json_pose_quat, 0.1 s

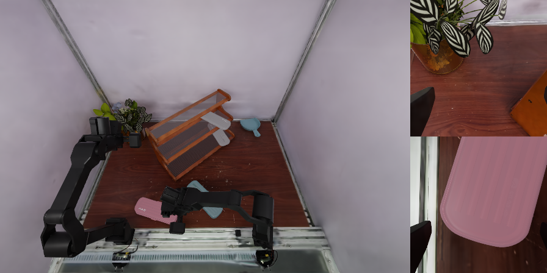R 90 86 47, -2 41 -91, 100 0 -2, 86. L 355 306 297, 76 0 -65, -1 -100 -1, 86. Camera -118 -68 878, 63 2 -77, 1 -100 -1
{"right": {"position": [0.090, 0.086, 0.047], "rotation": [0.152, -0.693, -0.691, -0.140], "gripper": 0.086}, "left": {"position": [0.355, 0.306, 0.297], "rotation": [0.004, -0.907, 0.005, -0.420], "gripper": 0.086}}

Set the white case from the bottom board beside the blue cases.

{"right": {"position": [0.101, 0.070, 0.068], "rotation": [0.154, -0.704, -0.678, -0.148]}, "left": {"position": [0.355, 0.305, 0.298], "rotation": [0.003, -0.907, 0.005, -0.421]}}
